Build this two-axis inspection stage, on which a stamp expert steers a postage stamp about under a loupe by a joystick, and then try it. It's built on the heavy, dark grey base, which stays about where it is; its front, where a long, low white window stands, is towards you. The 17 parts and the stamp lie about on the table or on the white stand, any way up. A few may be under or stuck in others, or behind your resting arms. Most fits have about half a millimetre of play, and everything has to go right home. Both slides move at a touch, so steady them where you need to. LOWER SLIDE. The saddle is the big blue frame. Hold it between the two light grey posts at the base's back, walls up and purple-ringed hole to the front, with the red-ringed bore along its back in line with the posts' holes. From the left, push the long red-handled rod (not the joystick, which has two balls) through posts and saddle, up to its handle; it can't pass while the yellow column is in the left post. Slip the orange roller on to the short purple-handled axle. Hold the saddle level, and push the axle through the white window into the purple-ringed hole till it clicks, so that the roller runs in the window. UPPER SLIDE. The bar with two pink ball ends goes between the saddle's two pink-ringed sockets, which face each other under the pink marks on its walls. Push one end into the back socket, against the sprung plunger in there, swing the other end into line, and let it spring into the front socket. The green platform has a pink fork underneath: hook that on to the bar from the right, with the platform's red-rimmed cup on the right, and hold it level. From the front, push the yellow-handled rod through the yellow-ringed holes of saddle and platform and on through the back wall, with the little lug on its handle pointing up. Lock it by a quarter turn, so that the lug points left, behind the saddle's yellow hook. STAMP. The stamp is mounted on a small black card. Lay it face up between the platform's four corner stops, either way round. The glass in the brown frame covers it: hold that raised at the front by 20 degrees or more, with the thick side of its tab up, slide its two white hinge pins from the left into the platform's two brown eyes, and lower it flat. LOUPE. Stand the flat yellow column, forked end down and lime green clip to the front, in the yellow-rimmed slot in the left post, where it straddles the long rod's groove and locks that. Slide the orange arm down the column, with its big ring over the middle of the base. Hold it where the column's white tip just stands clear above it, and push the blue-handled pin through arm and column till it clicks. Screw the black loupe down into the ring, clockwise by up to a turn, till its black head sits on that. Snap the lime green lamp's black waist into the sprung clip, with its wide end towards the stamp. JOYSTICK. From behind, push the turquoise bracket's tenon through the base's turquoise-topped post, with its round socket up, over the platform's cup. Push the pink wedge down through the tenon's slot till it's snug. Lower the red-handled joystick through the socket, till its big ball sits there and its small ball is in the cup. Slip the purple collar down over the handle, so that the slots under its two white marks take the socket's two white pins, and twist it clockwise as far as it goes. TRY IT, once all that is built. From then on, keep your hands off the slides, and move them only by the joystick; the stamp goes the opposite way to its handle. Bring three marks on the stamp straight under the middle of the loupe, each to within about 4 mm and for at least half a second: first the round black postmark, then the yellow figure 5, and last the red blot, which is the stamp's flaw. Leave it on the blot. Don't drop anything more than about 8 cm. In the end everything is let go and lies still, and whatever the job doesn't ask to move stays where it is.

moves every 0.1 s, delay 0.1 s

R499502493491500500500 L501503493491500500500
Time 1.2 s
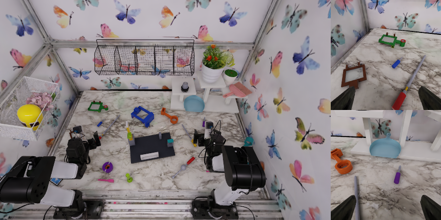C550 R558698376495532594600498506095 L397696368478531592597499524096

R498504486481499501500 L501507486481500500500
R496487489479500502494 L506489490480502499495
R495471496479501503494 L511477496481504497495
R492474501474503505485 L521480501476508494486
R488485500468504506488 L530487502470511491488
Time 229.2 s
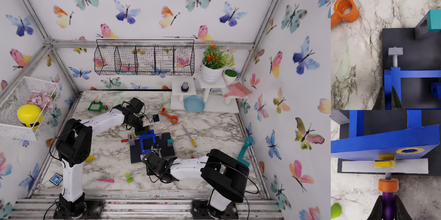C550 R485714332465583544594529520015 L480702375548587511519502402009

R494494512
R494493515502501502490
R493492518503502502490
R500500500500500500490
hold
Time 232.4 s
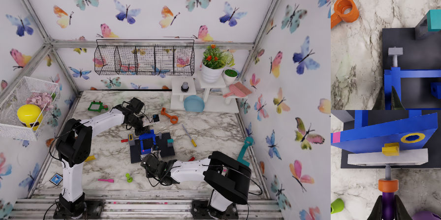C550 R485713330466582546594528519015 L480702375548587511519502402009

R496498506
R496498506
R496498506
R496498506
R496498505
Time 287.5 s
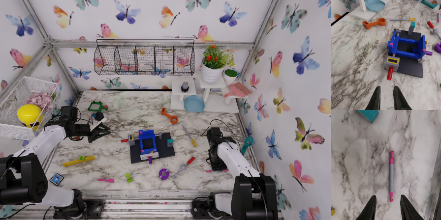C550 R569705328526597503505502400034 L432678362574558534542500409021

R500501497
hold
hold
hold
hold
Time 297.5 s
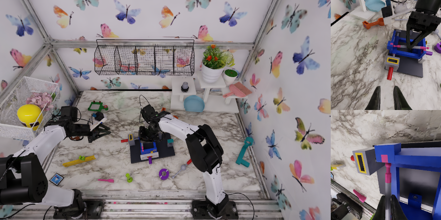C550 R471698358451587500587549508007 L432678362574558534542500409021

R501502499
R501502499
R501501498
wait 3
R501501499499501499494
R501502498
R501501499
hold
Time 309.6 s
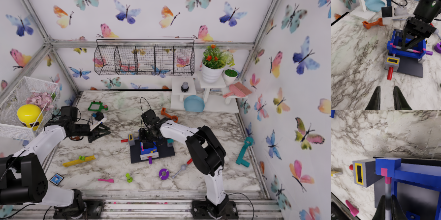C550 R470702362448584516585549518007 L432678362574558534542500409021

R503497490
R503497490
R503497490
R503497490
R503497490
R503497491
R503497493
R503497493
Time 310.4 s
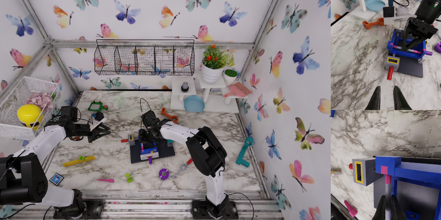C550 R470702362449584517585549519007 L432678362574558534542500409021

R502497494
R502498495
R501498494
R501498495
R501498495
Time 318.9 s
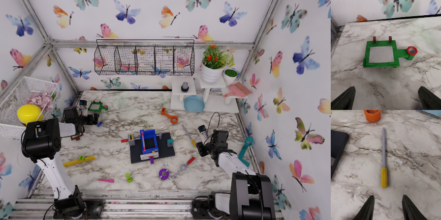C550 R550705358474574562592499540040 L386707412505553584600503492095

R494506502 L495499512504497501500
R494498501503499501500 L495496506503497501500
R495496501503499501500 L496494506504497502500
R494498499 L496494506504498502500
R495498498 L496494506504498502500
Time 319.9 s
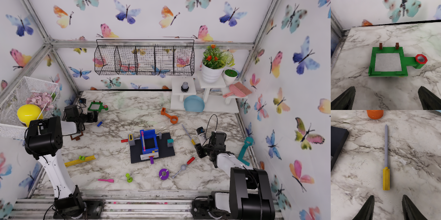C550 R549708359473573562591499541040 L384707416501550587600505496095

hold
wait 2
R498501506502500501500
R496502512504500501500
R495504516505500501500
R496505513504500500500
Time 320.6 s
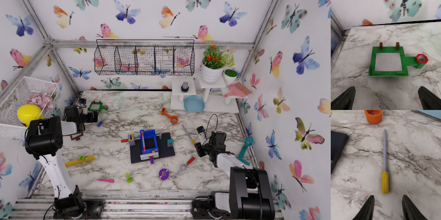C550 R549708361473571565591498540040 L384707416501550586600505496095

R497506507501500500500
R498507503
R498510500497500499500
R499513498496500499500
R499514498495500499500
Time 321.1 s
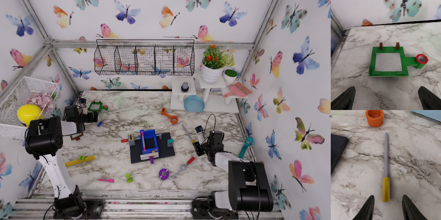C550 R547709363471570566591498541040 L384707416501550587600505496095

R500513498495501499500
R500510499496501499500
R501507500
R501506500
R501505500
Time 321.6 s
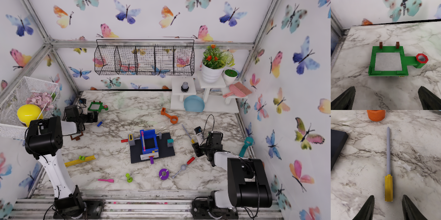C550 R546711362471572563591500541040 L384707416501551586600505496095

R501505500
R502505500
R502504500
R501502501
hold
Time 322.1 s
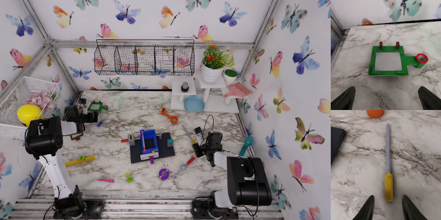C550 R547713361472573562591500541040 L384707416501551586600505496095

hold
hold
R500499502
R500499502
R500499502
R500498502
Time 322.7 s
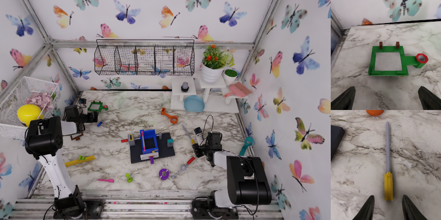C550 R547713361472574562591500541040 L384707416501551586600505496095

R500497502
R500498501
hold
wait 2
R498500508503499500500
R497501514505500500500
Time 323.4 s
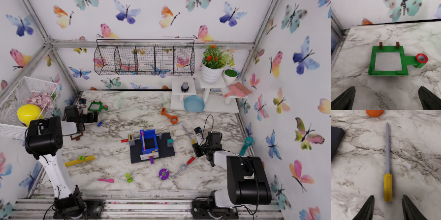C550 R547713362472573562591500541040 L384707416501551586600505496095

R496501518506500500500
R497500515506500500500
R498500511504500500500
R499503507501501500500
R498507504
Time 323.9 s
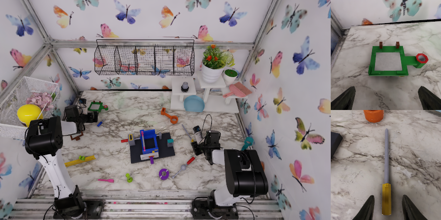C550 R546714366472571565591498541040 L384707416501551586600505496095

R498509501498501500500
R498510500497500500500
R499509500497501500500
R499507500
R499505500
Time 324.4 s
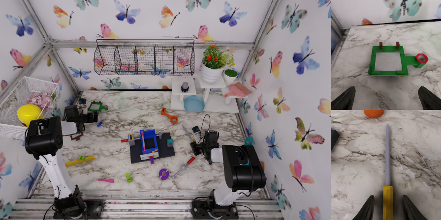C550 R545717366472572563591500541040 L384707416501551586600505496095

R500503500
R500502500
R500502500
R500502500
R501502500
hold
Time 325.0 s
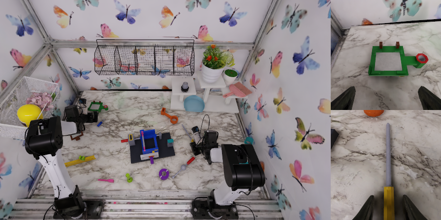C550 R545718366472573563591500541040 L384707416501551586600505496095

hold
hold
R500500500500500500460
R500500500500500500460
R500500500499500500482
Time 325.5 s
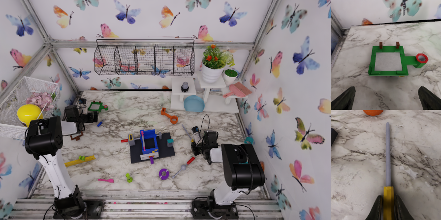C550 R545718366472573563591500541016 L384707416501551586600505496095

R500500499499499500487
R500500499499499500487
R500500499500500500487
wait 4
R500497494495500500490
R500493488491501500490
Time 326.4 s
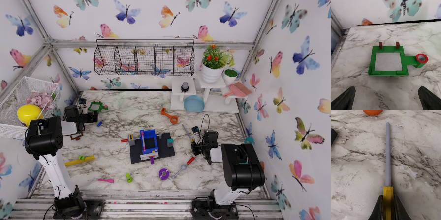C550 R545718366472573563591500541014 L384707416501551586600505496095

R500484500491505500490
R499476514492509499490
R491475533495510499490
R486477545498511498490
R477486550497511498490
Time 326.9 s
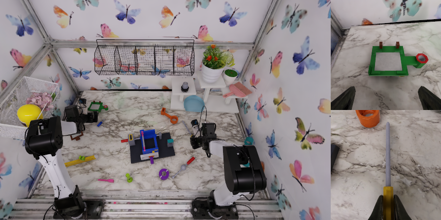C550 R544712370476577558593502536014 L384707416501551586600505496095

R472494550495512498490
R463493552496513498490
R457490555498513498490
R450491552499514498490
R446494547500514498490
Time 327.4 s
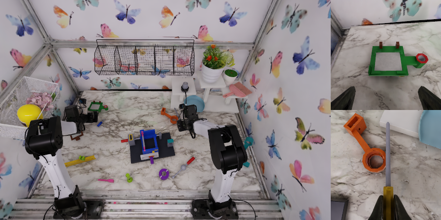C550 R526706396483579558596501527014 L384707416501551586600505496095

R443498539500514498490
R440501533501514498490
R437502526503514499490
R434503521504514499490
R433505515506511501490
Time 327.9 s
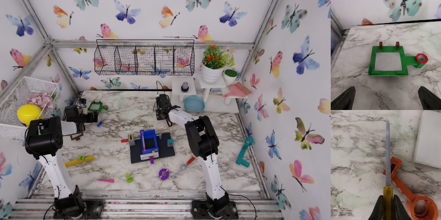C550 R497706412489578562598500518014 L384707416501551586600505496095

R432506513508509503490
R457517506506505502490
R479525504504502500490
R499520504502502498490
R507510509503504499490
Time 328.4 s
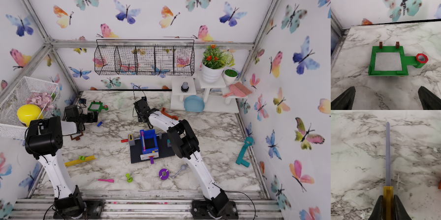C550 R472711413487575565598502518014 L384707416501551586600505496095

R508503510504504499490
R507499510504504500490
R507500509504503500490
R507500509504503500490
R507501507503503499490
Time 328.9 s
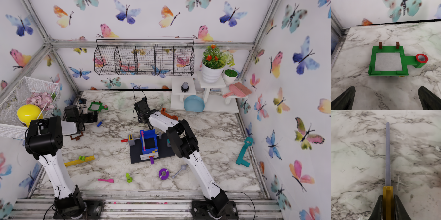C550 R472713414487575565598501517014 L384707416501551586600505496095

R505501504
R502501502
R500502500
R499503499
R499502499
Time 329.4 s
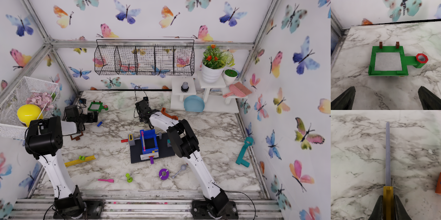C550 R474713416490573568599500514014 L384707416501551586600505496095

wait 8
R499502500
R499505500
R499507500
R499509500
R500510500
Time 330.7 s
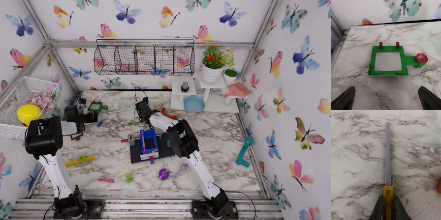C550 R475714416490573567599500514014 L384707416501551586600505496095

R500508500
R500508500
R499508500
R500507500
R500505499
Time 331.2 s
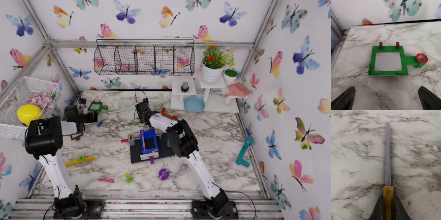C550 R474717416490573568599500514014 L384707416501551586600505496095

R500504499
R499503499
R500503499
R500503499
R500503499
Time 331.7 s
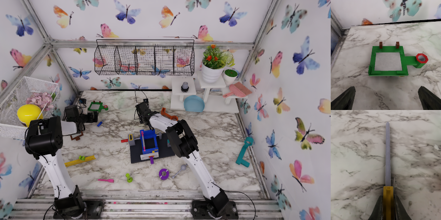C550 R474717416490573568599500514014 L384707416501551586600505496095

hold
hold
R500501500500500500514
R500501500500500500514
R500501500500500500512
R501502498
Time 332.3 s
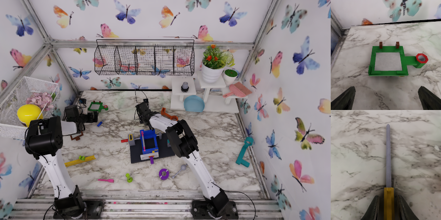C550 R474717416490572569599501514026 L384707416501551586600505496095

R502503497
R502503497
R502503498
R501502498
R501502498
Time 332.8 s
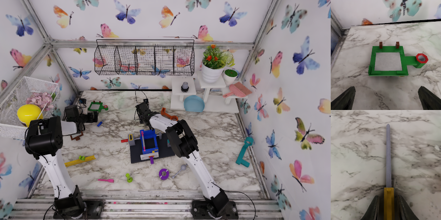C550 R474718416490572568599501514026 L384707416501551586600505496095

R501502498
R502501499
hold
hold
hold
hold
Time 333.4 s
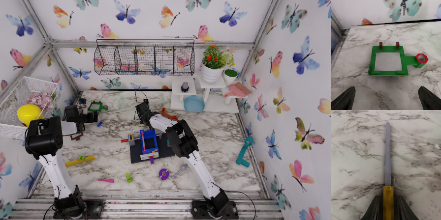C550 R474718416490573568599500514026 L384707416501551586600505496095

L500504506
L500508513
L500511517
L502516516498500499500
L503517512
L504515511
L503512507
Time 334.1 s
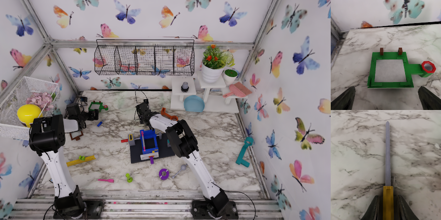C550 R475718416490573568599500514026 L383709422501549587600505496095

L503514506
L502514505497499499500
L502515506497499499500
L502516506497499499500
L502516506497499499500
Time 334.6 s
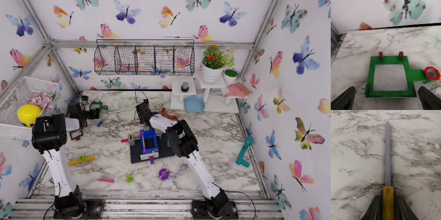C550 R475718416490573568599500514026 L383710425502549587600505495095

L502516506497499499500
L502514504497499499500
L502512501497499499500
L502511499497499499500
L502511499497499500500
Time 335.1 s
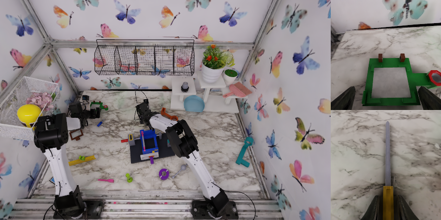C550 R475718416490573568599500514026 L383711427502548587600504495095

L502511499497499500500
L502511499497499500500
L502510499497499500500
L501507499
L499503499
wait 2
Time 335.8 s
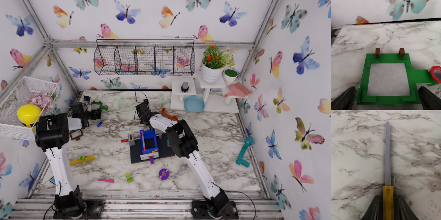C550 R475718416490573568599500514026 L384714427502551586600504496095

L499499501500500500460
L499499501500500500460
L499499500500500500460
L500499500501500500460
L500499500501500500460
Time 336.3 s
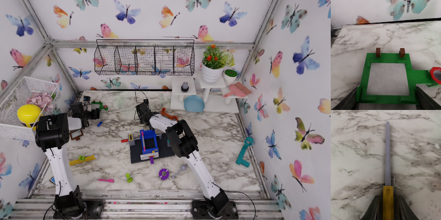C550 R475718416490573568599500514026 L384714427501551586600504496078

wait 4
R499493493499499500500
R499487486
R498481481498490500500 L501494498499500499490
R495475477496481500500 L503488495496501499490
R490468482498470502506 L511476497499501499490
R487461489500463504506 L519464499501501500490
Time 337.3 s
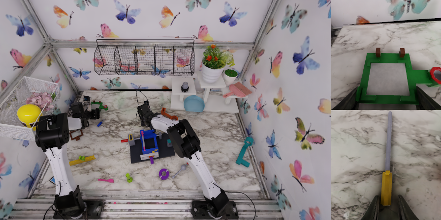C550 R475718410486576563597499523027 L384714427501552586600504496078

R490454493504458506508 L538458500504502500490
R493448496508455508505 L553453501508502501490
R496444493512453510507 L566451497510504500490
R495439489516451511505 L571450495511505499490
R496436483520451513507 L570449490512505498490
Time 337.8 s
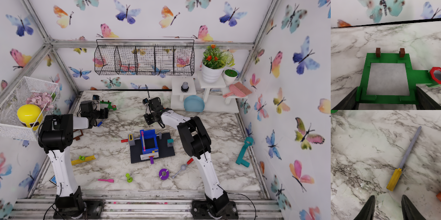C550 R477709407459576551580504559038 L400710425505553584600503492078

R497433479524452514505 L568447488513505497490
R502432477526456514507 L567447483514505497490
R506432478528459515505 L567447481514505496490
R500448487522472512500 L565451476512506496490
R494466495515484508500 L563453473511507496490
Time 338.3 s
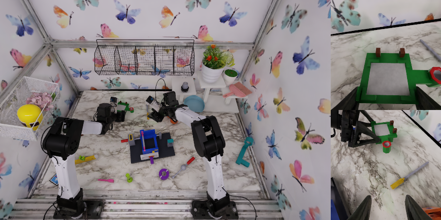C550 R481692402428560536543496590049 L431704416517549585598501479078

R490479497509491505500 L549458476510506496490
R490485495505493504500 L536462481509505496490
R491486495504494504500 L517466492508502496490
R492487495503495503500 L505469499508500497490
R492487495503495503500 L498469503508498497490
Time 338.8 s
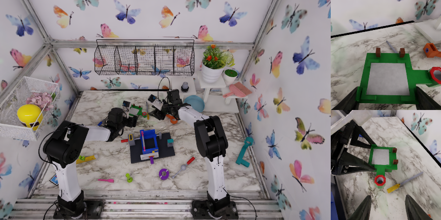C550 R482687403422553535534489593049 L453699405529546584594500467078

R492488495502495503500 L498470503508498497490
R493488496502496503500 L498470503508498497490
R495489498502497502500 L498470503508499497490
R497490500502499502500 L499472503507499498490
R499491501 L499480503505499498490
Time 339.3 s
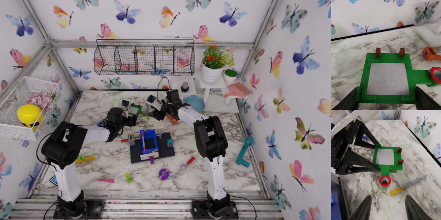C550 R480686401420551532530489595049 L453695405529542586595499468078

R500493502 L499492502
R500494501 L499502501
R500494501 L499505500
R501495501 L499505500
R500496501 L499505500
